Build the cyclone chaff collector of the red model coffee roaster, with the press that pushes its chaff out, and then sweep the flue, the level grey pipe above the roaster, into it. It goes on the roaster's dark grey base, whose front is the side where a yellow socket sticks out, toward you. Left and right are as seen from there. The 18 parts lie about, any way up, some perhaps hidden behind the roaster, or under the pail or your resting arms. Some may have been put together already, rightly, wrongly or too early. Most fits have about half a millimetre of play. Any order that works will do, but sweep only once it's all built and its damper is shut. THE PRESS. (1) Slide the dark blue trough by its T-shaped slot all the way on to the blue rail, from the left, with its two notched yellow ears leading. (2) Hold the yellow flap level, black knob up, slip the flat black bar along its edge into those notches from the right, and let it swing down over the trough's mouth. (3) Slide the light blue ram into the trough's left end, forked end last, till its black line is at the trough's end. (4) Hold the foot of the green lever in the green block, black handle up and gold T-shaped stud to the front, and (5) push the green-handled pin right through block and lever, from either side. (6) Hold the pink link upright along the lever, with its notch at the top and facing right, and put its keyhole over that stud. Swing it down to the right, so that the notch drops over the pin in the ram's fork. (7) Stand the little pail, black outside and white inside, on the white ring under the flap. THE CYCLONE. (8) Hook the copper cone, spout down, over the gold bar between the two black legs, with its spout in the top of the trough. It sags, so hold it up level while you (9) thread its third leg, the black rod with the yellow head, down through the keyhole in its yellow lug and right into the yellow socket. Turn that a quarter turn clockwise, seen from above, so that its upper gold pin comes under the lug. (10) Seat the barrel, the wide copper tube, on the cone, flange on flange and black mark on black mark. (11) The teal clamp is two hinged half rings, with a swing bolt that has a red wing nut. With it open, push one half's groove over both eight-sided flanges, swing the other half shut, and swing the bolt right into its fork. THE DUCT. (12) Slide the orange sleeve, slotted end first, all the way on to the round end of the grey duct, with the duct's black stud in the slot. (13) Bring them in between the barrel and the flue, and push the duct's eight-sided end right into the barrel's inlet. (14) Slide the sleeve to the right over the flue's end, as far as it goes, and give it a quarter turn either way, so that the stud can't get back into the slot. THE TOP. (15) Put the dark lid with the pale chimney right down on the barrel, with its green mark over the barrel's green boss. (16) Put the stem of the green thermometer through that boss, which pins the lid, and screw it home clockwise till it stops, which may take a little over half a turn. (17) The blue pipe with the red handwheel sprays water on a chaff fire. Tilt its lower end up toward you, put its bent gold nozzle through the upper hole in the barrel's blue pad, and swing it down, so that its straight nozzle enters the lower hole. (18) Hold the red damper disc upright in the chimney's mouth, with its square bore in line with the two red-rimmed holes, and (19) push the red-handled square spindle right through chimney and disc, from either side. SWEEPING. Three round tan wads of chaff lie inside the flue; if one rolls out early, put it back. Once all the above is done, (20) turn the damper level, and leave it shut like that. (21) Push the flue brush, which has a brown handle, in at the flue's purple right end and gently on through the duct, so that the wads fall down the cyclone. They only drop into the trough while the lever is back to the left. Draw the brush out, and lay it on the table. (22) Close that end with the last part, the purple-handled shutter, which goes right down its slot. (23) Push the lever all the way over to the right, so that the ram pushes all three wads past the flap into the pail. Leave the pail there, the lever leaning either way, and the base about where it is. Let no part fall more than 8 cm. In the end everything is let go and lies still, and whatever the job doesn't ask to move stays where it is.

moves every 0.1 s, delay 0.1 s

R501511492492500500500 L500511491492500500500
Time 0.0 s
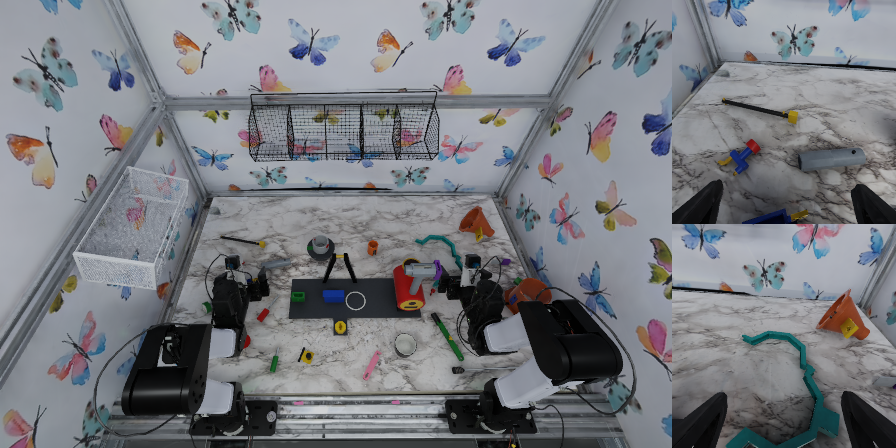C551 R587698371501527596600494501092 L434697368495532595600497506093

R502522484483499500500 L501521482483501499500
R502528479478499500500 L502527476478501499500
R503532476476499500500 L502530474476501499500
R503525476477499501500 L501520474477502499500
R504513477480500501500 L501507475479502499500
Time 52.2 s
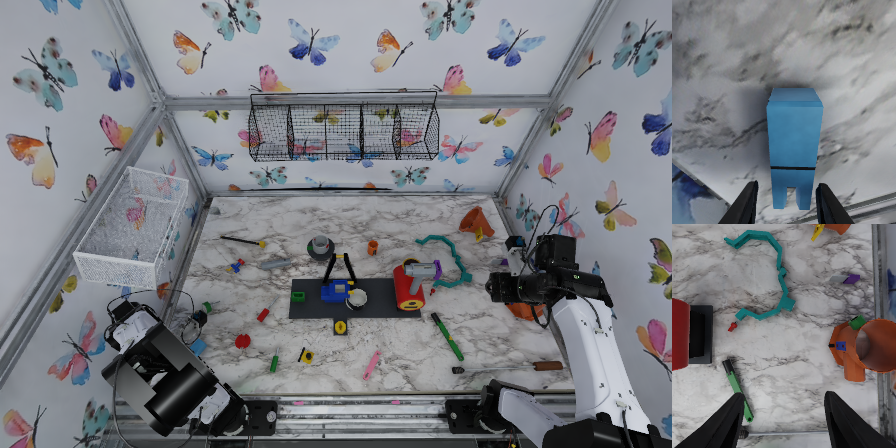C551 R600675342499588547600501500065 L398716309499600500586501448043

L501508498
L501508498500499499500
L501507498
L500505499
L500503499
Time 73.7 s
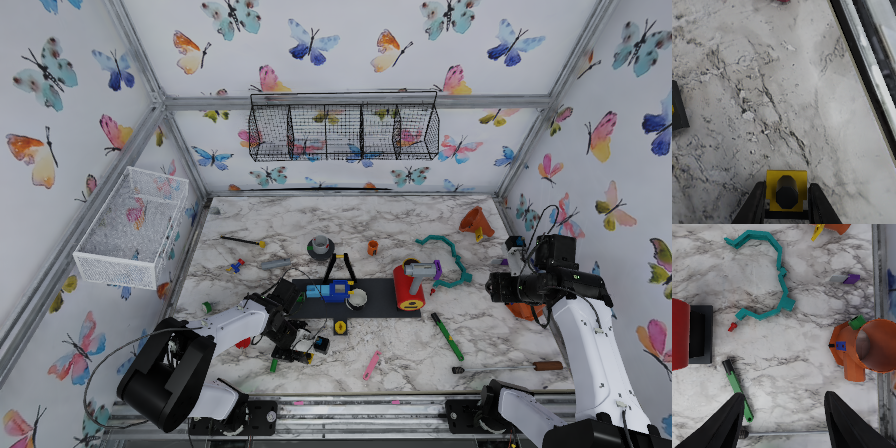C551 R600675342499588547600501500065 L481717313547586482467498405024

L499500500501500500489
L499500500501500500495
L499500500501500500495
L499500500500500500494
hold
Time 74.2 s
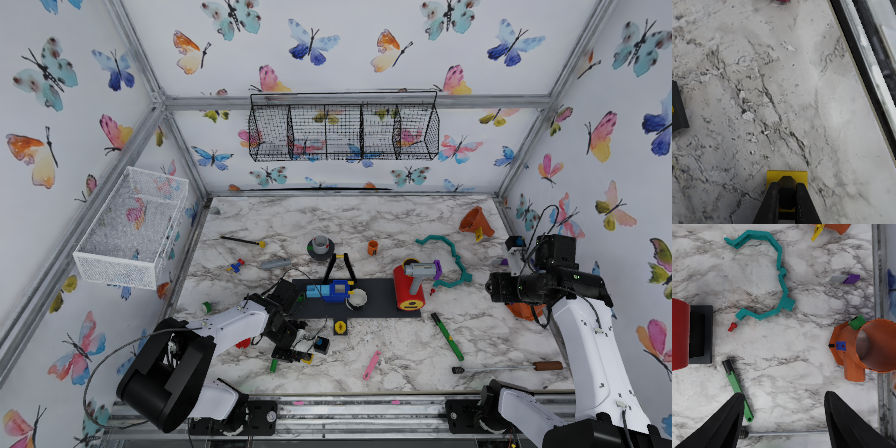C551 R600675342499588547600501500065 L481717313547586482467498405013

hold
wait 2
L496490493497500502490
L493481485493500504490
L494474488495500503490
L497469497
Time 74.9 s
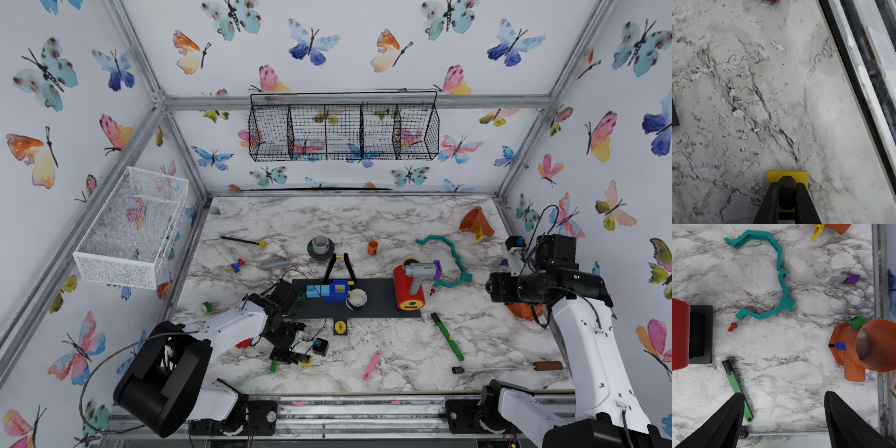C551 R600675342499588547600501500065 L479714310545587479468494406013

L511462514500497502490
L522455526501495503490
L533451537502492502490
L537453540501489502490
L532465536499488502490
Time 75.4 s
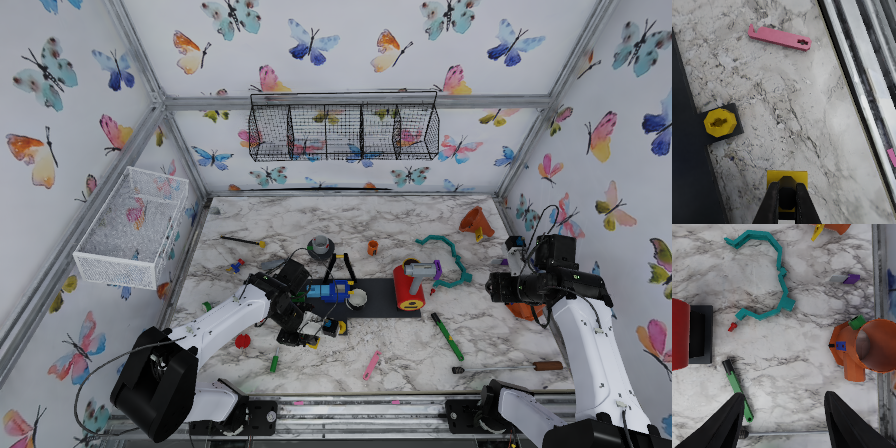C551 R600675342499588547600501500065 L487699319546588485470499405013

L529473532499489502490
L526478530499489501490
L520483523500492501490
L523486526501492500490
L527488529501492499490
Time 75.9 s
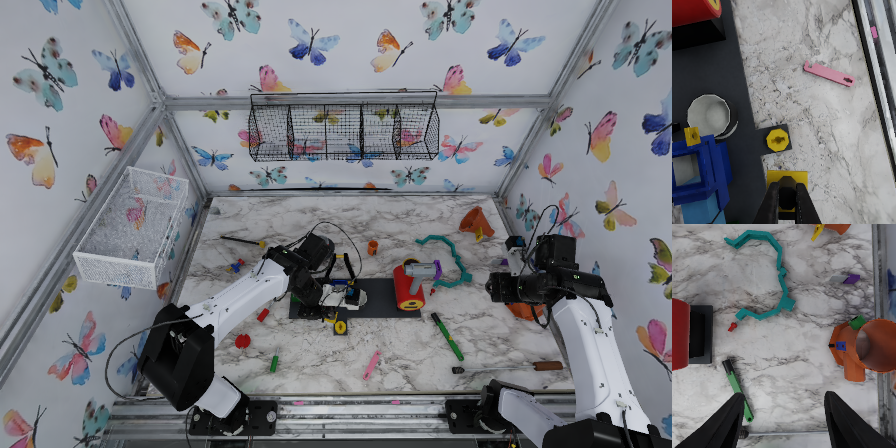C551 R600675342499588547600501500065 L498690331546588490481499402013

L533488534502491498490
L528490529503492498490
L529492531503492497490
L532495534503491496490
L535497538503491496490
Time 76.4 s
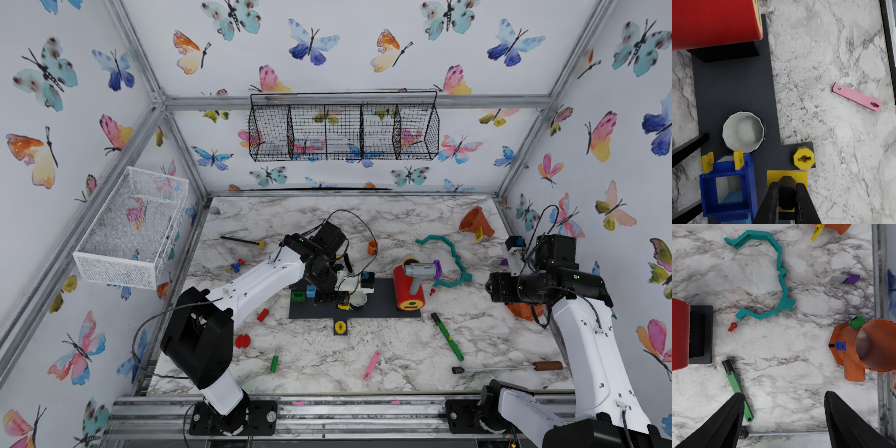C551 R600675342499588547600501500065 L508688341546588494490499401013

L534501535502492496490
L530502530502492496490
L523500523502494497490
L521500520502495497490
L521498520503495497490
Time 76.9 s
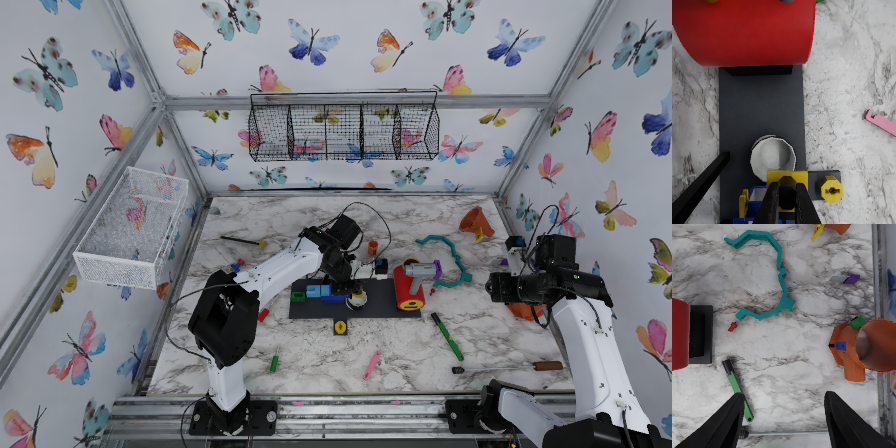C551 R600675342499588547600501500065 L515692349547588496497497400013

L520499520503496497490
L518499518503496497490
L512500515503497497490
L507500512503498497490
L504501510503499497490
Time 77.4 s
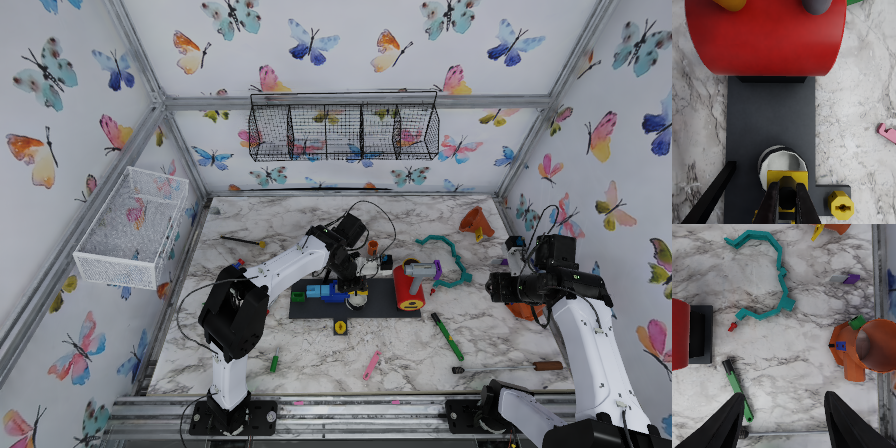C551 R600675342499588547600501500065 L519693352548588498501497400013

L501503509
L500506507501499499490
L501503507
L502500508
L502500508
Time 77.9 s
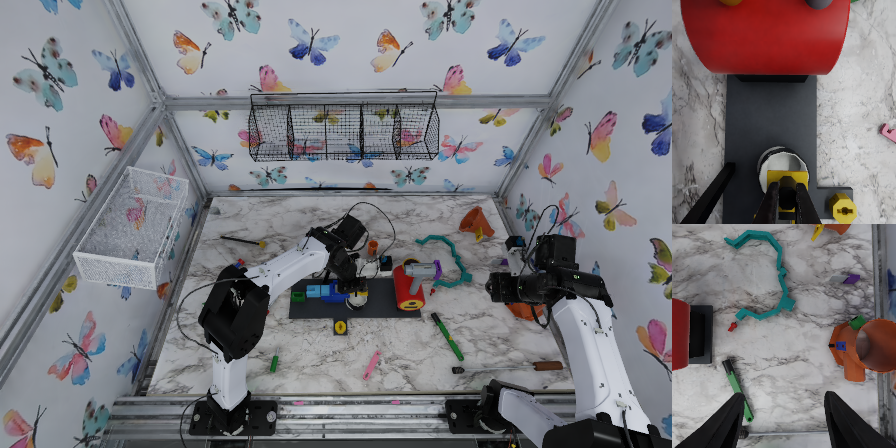C551 R600675342499588547600501500065 L518695352548588498501497400013

L502500508
L502500508
L502500508
L502500507
L502501505
L502501503
L502500501
